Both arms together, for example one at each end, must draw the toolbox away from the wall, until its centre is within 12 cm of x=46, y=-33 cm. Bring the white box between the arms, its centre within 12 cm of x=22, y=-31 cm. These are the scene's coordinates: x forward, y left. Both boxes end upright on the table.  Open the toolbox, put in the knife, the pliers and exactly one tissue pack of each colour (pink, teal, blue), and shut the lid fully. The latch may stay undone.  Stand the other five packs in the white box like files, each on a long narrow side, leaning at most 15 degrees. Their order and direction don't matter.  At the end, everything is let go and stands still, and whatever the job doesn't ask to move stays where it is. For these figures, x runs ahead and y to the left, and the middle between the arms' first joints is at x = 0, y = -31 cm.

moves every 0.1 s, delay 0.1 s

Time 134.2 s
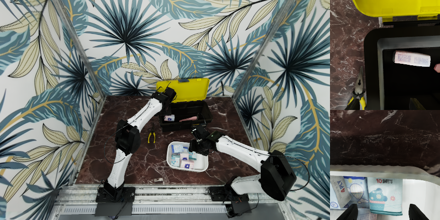C551 R546702332486597522597518481058 L496680397496591541599500511056

L497493498
L496502496497499502500
L494509494496499503500
L495509495496499502500
L496509496497499502500
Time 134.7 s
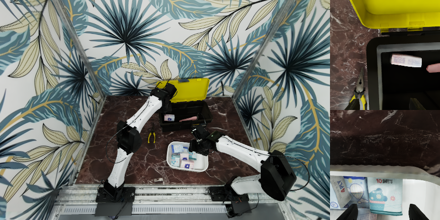C551 R546702332486597522597518481058 L496674398497590543599499511056

L496509496497499502500
L496509496497499502500
L496508496497499502500
L497505498
L498503499
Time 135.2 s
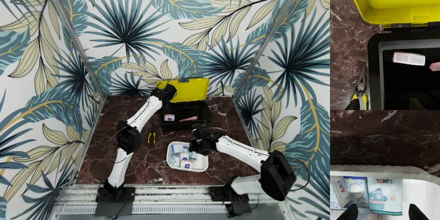C551 R546702332486597522597518481058 L496676397495591541599501511056

hold
hold
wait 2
L498489506510507494507
L496480510519514488507
L483470501524519486500
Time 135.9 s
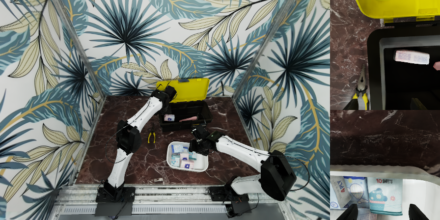C551 R546702332486597522597518481058 L494683393495592538600503507062

L473448503531521481500
L473454502533518481500
L477473499532516483500
L495504497526514487500
L507524498521513490500
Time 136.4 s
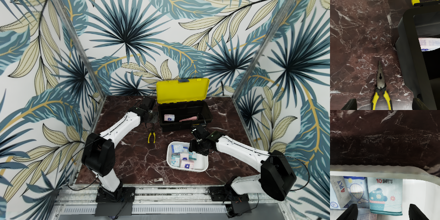C551 R546702332486597522597518481058 L478681385513582555599489492062

L512529499518511491500
L512526498517510491500
L508517497513507493500
L505510496509505495500
L507494505509504496500
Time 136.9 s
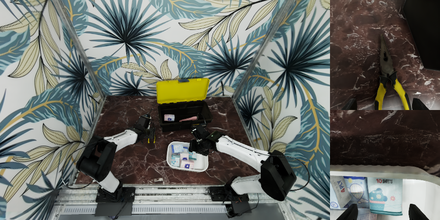C551 R546702332486597522597518481058 L476705375520581556598487484062

L508487509508503496500
L509482511508503496500
L509483510508503496500
L509484509507503496500
L508484509507503496500
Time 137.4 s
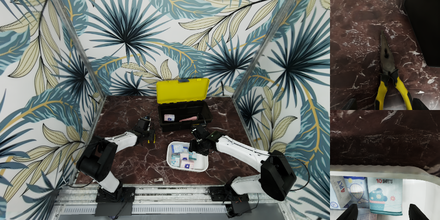C551 R546702332486597522597518481058 L476706374521579557598486484062

L507486507506503497500
L505488505504502498500
L503491503503502498500
L501495502
L501498501
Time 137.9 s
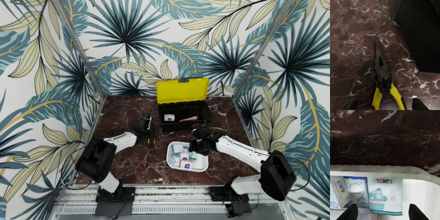C551 R546702332486597522597518481058 L478702376525575561597484480062

hold
hold
hold
R495511507503496502500 L502507510502497499500
R490522514506492504500 L506512520504495498500
R492532512504493503500 L508523522503495499500
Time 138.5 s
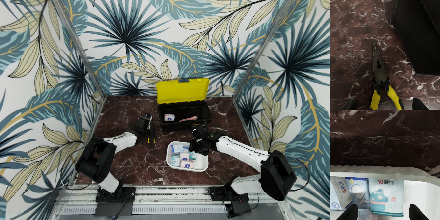C551 R545702333485596524597519483058 L479702377526574562596484479062

R496536507501495501500 L509530519501497500500
R499528502499498500500 L505526513499497500500
R501522499498499499500 L503520508499498501500
R503516496 L502511506
R504513495497499499500 L502507505
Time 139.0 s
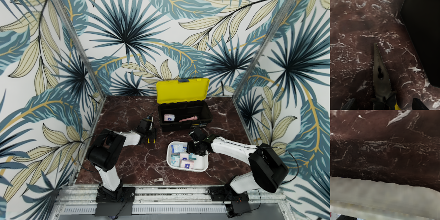C551 R544712335484596524597520487058 L480712381524575561597484481062

R504511495 L501505504
R504510495497499499500 L501505504
R504510495497499499500 L501505503
R504510495497499499500 L501506503
R504510495498499498500 L501505502
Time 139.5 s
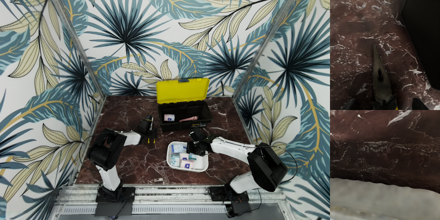C551 R544712335483596524597520487058 L480713382524575562597484482062

R504508495498499498500 L501503501
R504507494498499498500
R505507494498500498500
R504507494497500497500
R505506494497500497500
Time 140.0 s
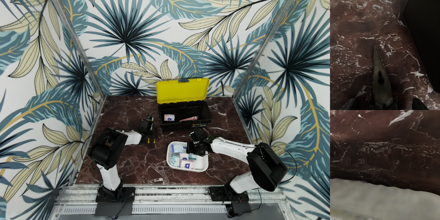C551 R544713335482595524597521488058 L480713382523575562597485483062

R505506494497500497500
R505506494497500497500
R505506494497500497500
R505506494497500497500
R505506495497500497500
R505506495497500497500
R505506495497500497474 L500500499499500500460
R505506494497500497474 L500501500499500500460
R507507494498500496485 L500501499499500500465
R507505494498500497488 L499501499499500500473
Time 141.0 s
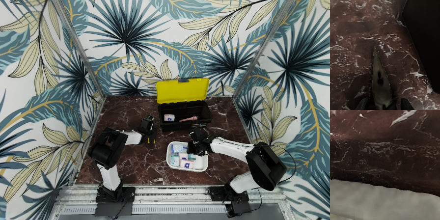C551 R543714335482595524597522488045 L480713382523575562597484483036

R506503495498501497488 L499501499500500500473
R506502496498501497488 L499501499500500500473
R505502496498500497490 L499501499
R506502496499501497490
R505502497
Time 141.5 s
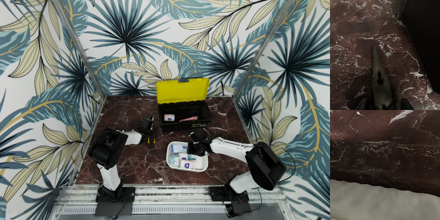C551 R544714335482596523597521488045 L480713382523575562597484483036

R505502497
R505501498 L499501499
R505501498
R504501498
R504501498 L499501499
R504501498
R504501498
R504501498
R504501498
R504501498 L500501498
R504501498
R507491492496501497490 L495494486496501501490
R510480486494501495490 L490487474493502503490
R509466485494500496490 L488472467492508503490
R503454490496499499490 L489457467494513503490
R492440501502494503490 L493440481499525500490
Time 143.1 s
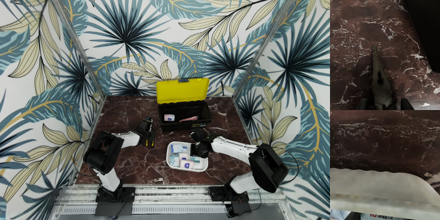C551 R550711329493599514599509486045 L478711375523580556597486481036

R485430510507488507490 L492433491502534499490
R489434522512471507490 L497428505506542499490
R496441530515455505490 L504425511509547498490
R505450535517446503490 L518433514512551498490
R509453539518442503490 L527445515512553498490
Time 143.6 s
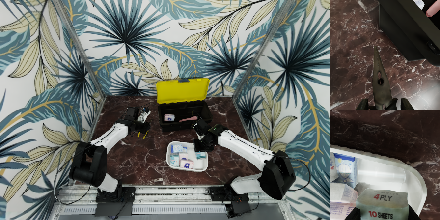C551 R554693331494599514599505512045 L475685379543576548583488446036

R509453540520440503490 L534463520509548501490
R508451541521438503490 L535470524507542503490
R505453541521445504490 L545472527509532501490
R503455540521453504490 L554473527510526499490
R498463537519468505490 L562483516506517498490
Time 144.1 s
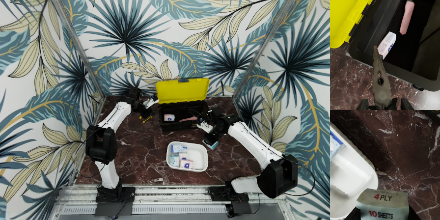C551 R568682341490598518574495567045 L489672394559573533550499413036

R495469534517480507490 L563491511502511498490
R489474529514488508490 L559498506499507499490
R486476525513492509490 L555499507498504500490
R483477523513494510490 L555496512500504499490
R483478522512496510490 L556494515502504498490
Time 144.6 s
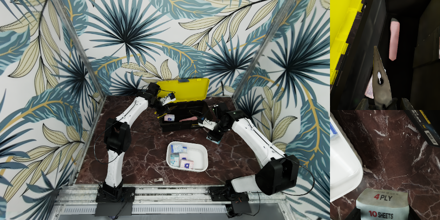C551 R573679345489597520559490580045 L517674399564573525534502406036

R483478522512497511490 L548502514503503498490
R483478522512498511490 L538512511502502498490
R484480520512498510490 L526523506
R488485516509498508490 L521525508501500499490
R492489511507499505490 L519525508501500499490
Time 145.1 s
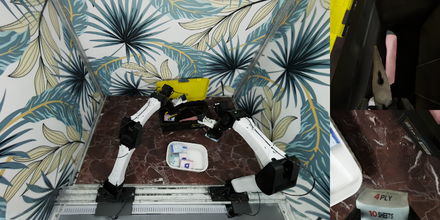C551 R570676349483595525558489581045 L531683402564574522531502405036

R495492507505500503490 L520527506500500499490
R498495504503500501490 L520531504499501499490
R500497501 L521531504499501499490
L519527503500501499490
L518522503500501499490
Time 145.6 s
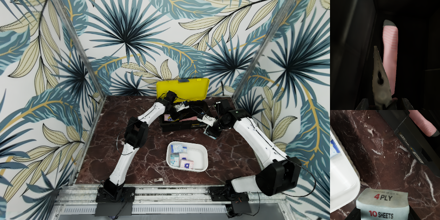C551 R568674351480593529558487581045 L536699402562577519531499405036

L517511503501501499490
L514512502
L508512500
L503511500
L500510500
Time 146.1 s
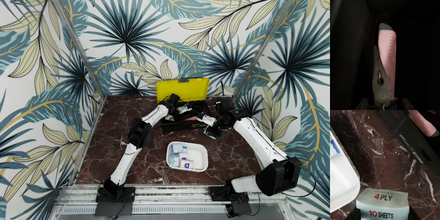C551 R568674351480593529558487581045 L542702402563575519529500404036

L499509500497499501490
L500506500
hold
L502494501
L502490502
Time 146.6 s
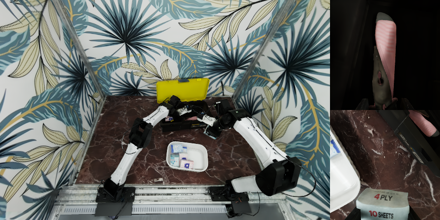C551 R568674351480593529558487581045 L541707402561578517530498404036

L502491502
L502495500
L501497499
L501497499
L501497499
L502497499
L501498499
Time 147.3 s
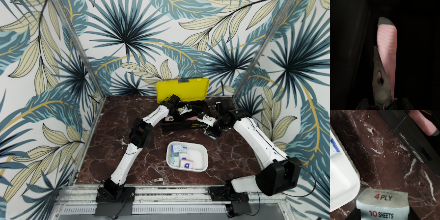C551 R569674351480594529558487581044 L542705402562577518530498405036

L501498500
hold
hold
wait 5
L500499500500500500515
L500500500500500500515
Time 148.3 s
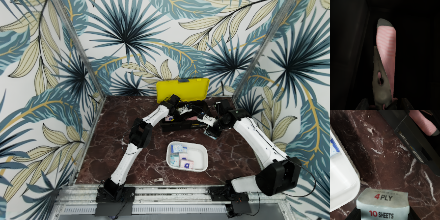C551 R569674351480594529558487581044 L542705402562576517529498404036

L500500500500500500513
L498503499
L498504499
L498503499
L498503499
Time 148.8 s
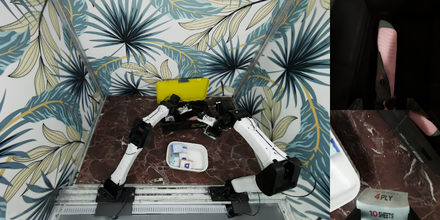C551 R569674351480594529558487581044 L542704402563576518529498404049

L498503499
L494492496500501501500
L489481493500502500500
L486466493
L483449495503502498500
L482441498505501496500
L480442497504501496500
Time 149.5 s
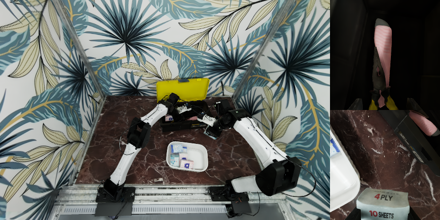C551 R569674351480594529558487581044 L539698400563576517528498404049

L480449495503501497500
L481456493
L481458495503501499500
L481454499505501498500
L467455494505498499500
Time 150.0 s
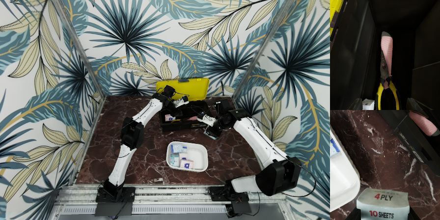C551 R569674351480594529558487581044 L533681400565573520529500404049

L453458488503496500500
L438469478500494503500
L432477476498492504500
L430488473495489506500
L429495471492486508500
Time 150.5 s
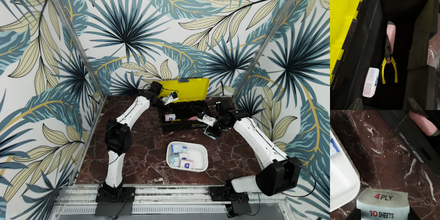C551 R569674351480594529558487581044 L512669394562574526537501407049

L433502460489477512500
L436506449487469515500
L450512432484461518539
L460514424484457519539
L471518417483457520520
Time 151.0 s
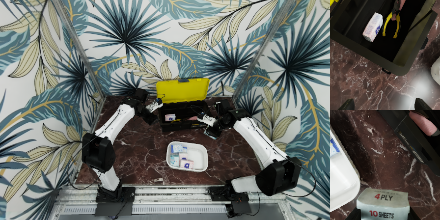C551 R569674351480594529558487581044 L488670376542586530565496424077

L473521415482458520500
L476520425484463518500
L479518433485469516500
L486512453490480511500
L493508468494489508500
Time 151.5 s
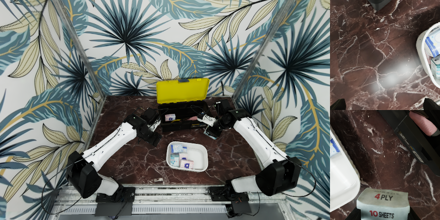C551 R569674351480594529558487581044 L484677346515596523588497453088

L493505484497493506500
L492503492499496505500
L490502496500497505500
L489502497500498505500
L490502497500498505500
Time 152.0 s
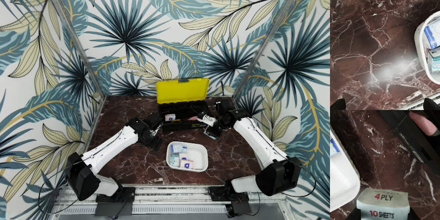C551 R569674351480594529558487581044 L484679341512597520591497459088

L490502497500498505500
L491502497500499505500
L494501498500500503500
L497500498
hold
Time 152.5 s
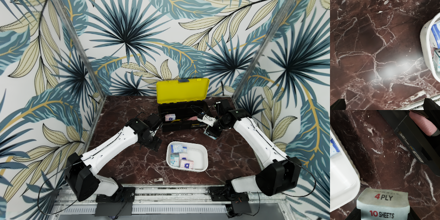C551 R569674351480594529558487581044 L482679340509597521592500460088

hold
hold
hold
R496500516503489498490
R493499531506477495490
R490500552508467493490
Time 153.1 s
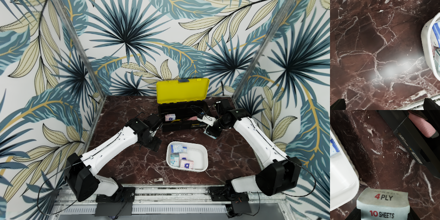C551 R568672354479593531551483584044 L482679340508597521592501460088

R489506563507462491490
R488508567506460491490
R488509565505460492490
R488508567506465493490
R489509569507469493490
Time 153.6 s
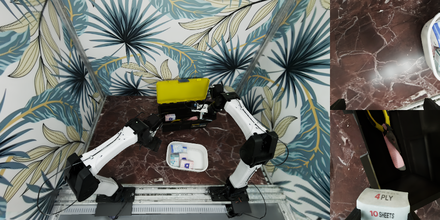C551 R566671381477592532513470595044 L482679340508597521592501460088

R488524557503479495490
R487539543498486497490
R491555518491492497490
R495562506487495498490
R498564497485497498490
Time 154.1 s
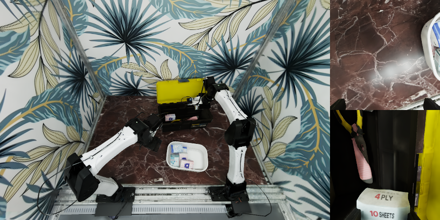C551 R562679404475592532491465593044 L482679340508597521592501460088

R499565494484498498490
R498565493484499498490
R498565493485499498490
R498554493487499499490
R499544493490499499490
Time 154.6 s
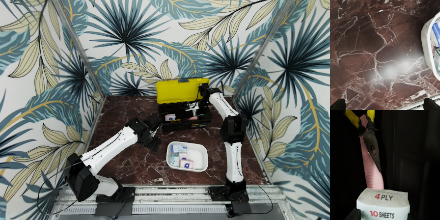C551 R562696404478596519489478597044 L482679340508597521592501460088

R499531493492499500490
R499523494494499500490
R499522493494499500515
R499522493493499500515
R500522493493500500511
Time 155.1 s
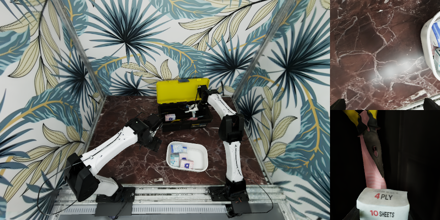C551 R562700404478596517489481597052 L482679340508597521592501460088

R500522493493500500500
R499518494495500500500
R499510495497500500500
R499504496
R500502497
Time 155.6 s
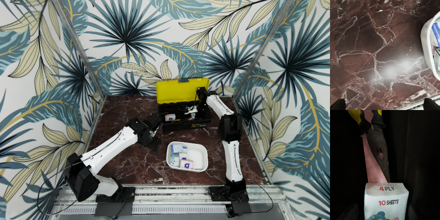C551 R562705403479597513489485598058 L482679340508597521591501460088

R500486497501500501500
R500470497504500502500
R500453497507500503500 L498500499499501500500
R500436497510500503500 L496500498499503501500
R500424500514501503500 L484499498499504500500
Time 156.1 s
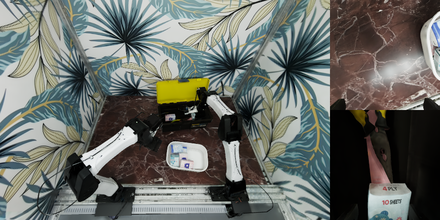C551 R562703402478597513489485598058 L482679340509598520591501459088

R500421503516503504500 L473498498499505500500
R499426501516509504523 L463496500499503500500
R499433496514516504523 L462495503500501500500
R495447473509529505512 L470497505500499500500
R492460453503539505500 L478499505500497500500
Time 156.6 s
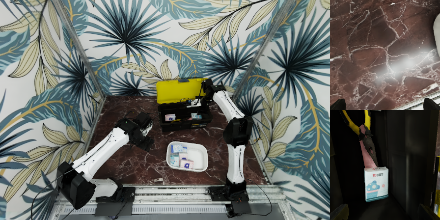C551 R562682400475593527498471596080 L471678340509598520591501458088

R485471433499546505500 L489500503
R483474429499550505500 L495500502
R482481430499554505500 L498499501
R482486433499556506500 L498499501
R477496442499559506500 L498499501
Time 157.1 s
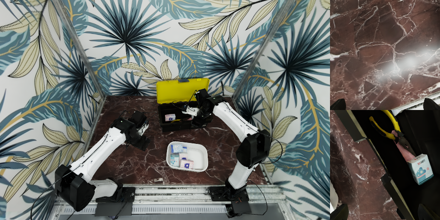C551 R550676366488595529549480585080 L467678341508598520591501459088

R474505447497561507500 L498499501
R468512454496563508500 L498499501
R466515458494564509500
R463517464495564510500
R461523468495564510500
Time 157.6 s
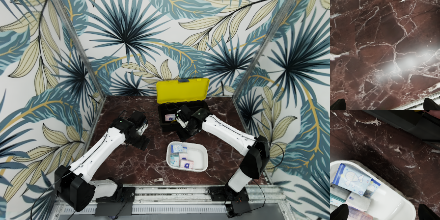C551 R531681343497597523592494539080 L467678341508598520591501459088

R465529477498548507500
R468533484501533506500
R485530493502520503500
R497526497502512500500
R501512503504507500500
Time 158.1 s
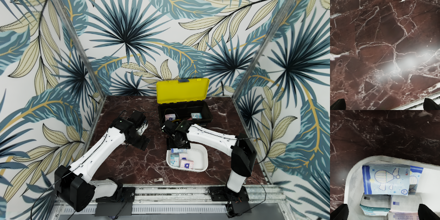C551 R520694333502599517600498503080 L467678341508598520591501459088

R500503505504504500500
R498498506505503500500
R499497506505502500500
R500497506504502500500
R500497505504501499500
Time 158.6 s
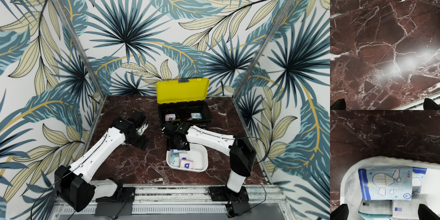C551 R520696333502599517600499499080 L467678341508598520591501460088

R501498505504501499500
R501498504503501499500
R501498503
R501498502
R500498501
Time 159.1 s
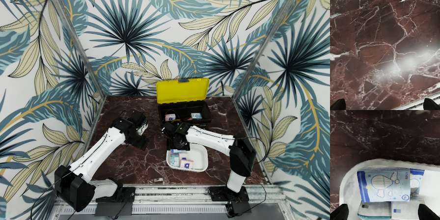C551 R520696334503598519600497498080 L467678341508598520591501460088

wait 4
R498499500
R499499501
R499499501
hold
R494510504502497503500
R490521508504494505500
R494530506503495504500
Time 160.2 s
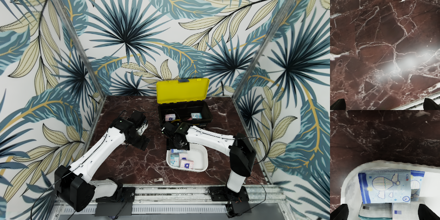C551 R519697335502598521600499499080 L467678341508598520591501460088

R500533503500497501500
R504528501498498499500
R507524499497499497500
R506517497497499497500
R506514498498499498500
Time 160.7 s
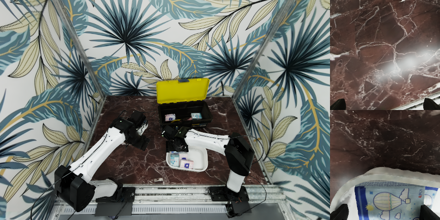C551 R519705335500598522600499502080 L467678341508598520591501460088

R505511498
R505509498
R505508499
R505508499
R504506499
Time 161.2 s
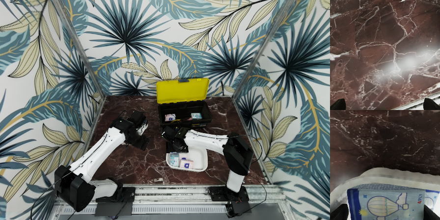C551 R519707335501598522600499502080 L467678341508598520591501460088

R503505499
R502503498
R501503498
R501502498
hold
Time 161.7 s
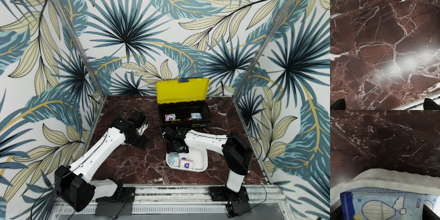C551 R520708335501598521600498503080 L467678341508598520591501460088

hold
R500500499499500500473
R500500500499500500473
R500500500500500500486
R500500500500500500492
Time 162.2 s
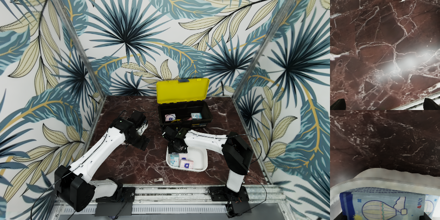C551 R520708335501598520600498503063 L467678341508598520591501460088

R500499500500500500492
R500499500500500500492
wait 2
R505488496499500498490
R511476490497500496490
R511459490498497496490
R508444493500493498490
R508438509505478499490
